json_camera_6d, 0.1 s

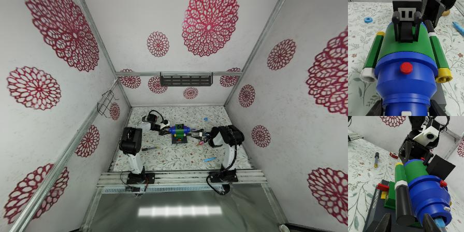R 161 159 876, -100 -6 5, 6 -97 22, 35. L -41 127 900, 90 24 35, 5 76 -65, 51. Camera 878, 0 -65 -76
{"right": {"position": [0.161, 0.159, 0.876], "rotation": [-0.032, -0.221, -0.975, 0.065, -0.974, 0.218], "gripper": 0.035}, "left": {"position": [-0.041, 0.127, 0.900], "rotation": [0.422, -0.605, -0.675, 0.055, 0.760, -0.648], "gripper": 0.051}}

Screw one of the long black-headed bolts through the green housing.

{"right": {"position": [0.161, 0.161, 0.879], "rotation": [-0.064, 0.341, -0.938, 0.041, -0.938, -0.344], "gripper": 0.035}, "left": {"position": [-0.041, 0.127, 0.900], "rotation": [0.422, -0.605, -0.675, 0.055, 0.760, -0.648], "gripper": 0.010}}
